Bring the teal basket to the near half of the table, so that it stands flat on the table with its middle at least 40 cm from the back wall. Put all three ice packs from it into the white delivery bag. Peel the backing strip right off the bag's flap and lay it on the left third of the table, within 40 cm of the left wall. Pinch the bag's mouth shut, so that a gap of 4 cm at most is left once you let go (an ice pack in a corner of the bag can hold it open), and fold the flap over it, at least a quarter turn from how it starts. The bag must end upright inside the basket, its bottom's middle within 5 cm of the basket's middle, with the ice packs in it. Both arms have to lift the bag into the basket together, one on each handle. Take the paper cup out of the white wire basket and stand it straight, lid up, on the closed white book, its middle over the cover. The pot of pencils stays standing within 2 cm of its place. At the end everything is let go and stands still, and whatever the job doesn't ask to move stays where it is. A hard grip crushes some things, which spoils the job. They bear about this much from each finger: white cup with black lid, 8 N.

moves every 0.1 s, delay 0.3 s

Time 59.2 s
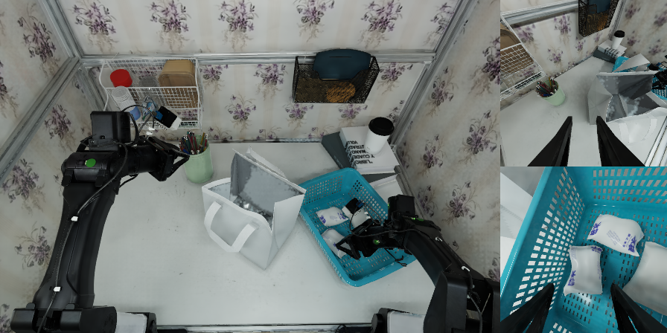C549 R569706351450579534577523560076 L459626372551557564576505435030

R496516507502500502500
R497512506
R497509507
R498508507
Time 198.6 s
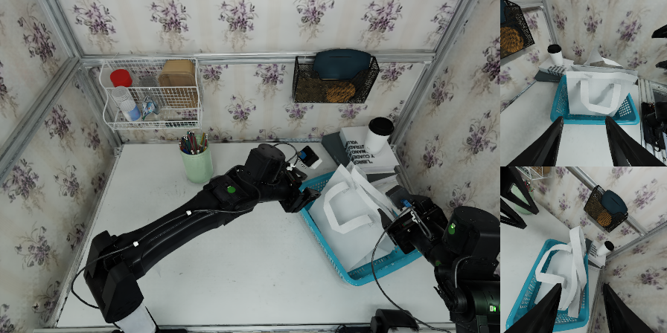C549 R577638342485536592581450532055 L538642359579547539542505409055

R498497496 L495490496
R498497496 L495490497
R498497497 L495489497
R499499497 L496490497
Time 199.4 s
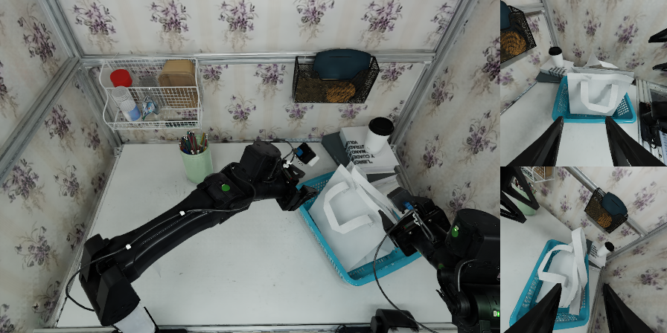C549 R577637340484536592580451533055 L536638358580545539541505409055

L500504501
L500503501
L500503501
L500503501
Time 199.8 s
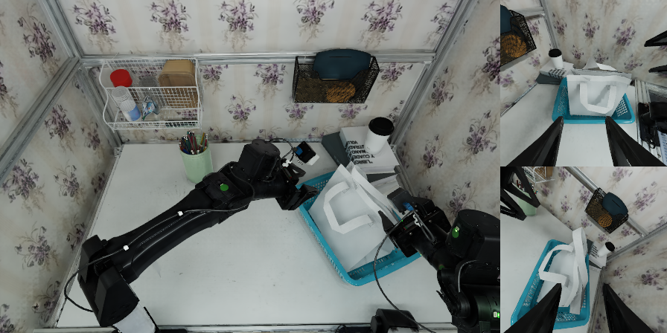C549 R576637340484536592580451534055 L536637358581545539541505409055

L501503501
L501503500
L501503500
L501503500
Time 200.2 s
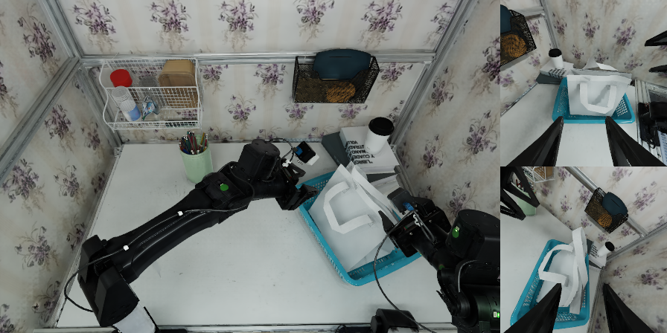C549 R577637340484536592580451533055 L536637358581545539541505409055

L501503500
L500503501
L500503500
L501503500
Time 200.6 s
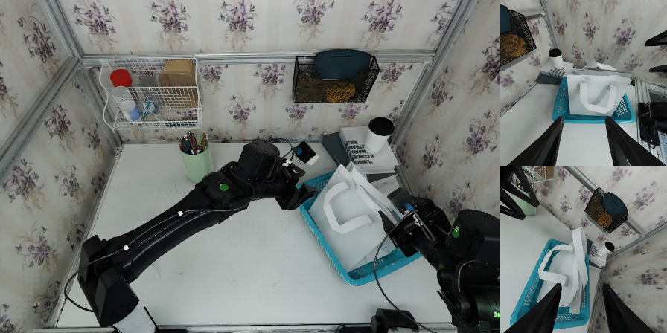C549 R577637340484536592580451533055 L536637358581545539541505409055

L500503501
L500502501
L500503500
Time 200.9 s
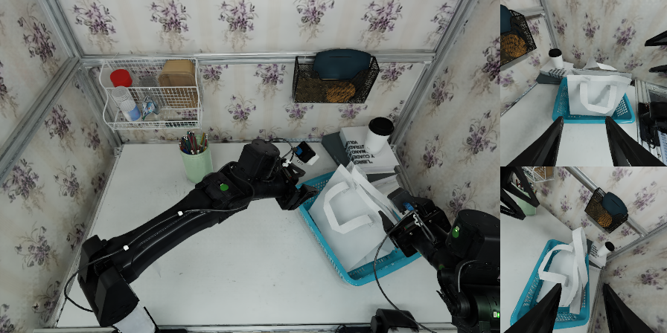C549 R577637340484536592580451533055 L536637358581545539541505409055

L500502500
L500502500
done
